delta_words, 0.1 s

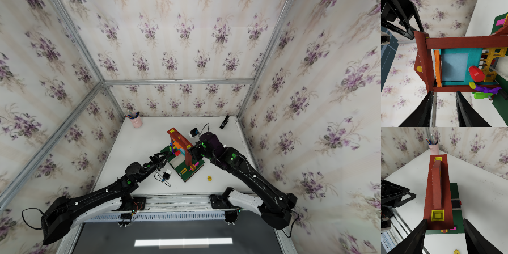R 14 575 346, -53 61 59, 77 5 64, 55. L -136 649 336, 74 -1 67, -1 100 3, 36. Camera 883, 0 76 65, 100 0 0

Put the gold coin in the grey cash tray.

R right 32 up 29 near 10 tipnear 7 cw 8 tipleft 6 open 1 L right 0 tipaway 0 open 1
